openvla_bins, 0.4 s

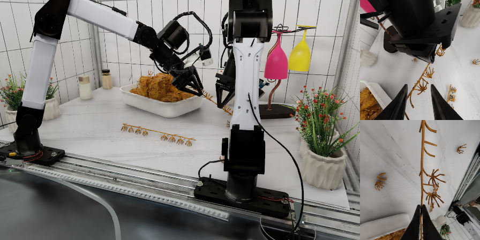R 132 -51 863, -33 93 16, -47 -1 -88, 3. L 62 -99 880, 71 64 30, -12 52 -84, 41. Camera 385, -1 -93 -37

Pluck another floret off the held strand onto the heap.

128 128 128 128 128 128 0 128 127 128 128 128 128 113
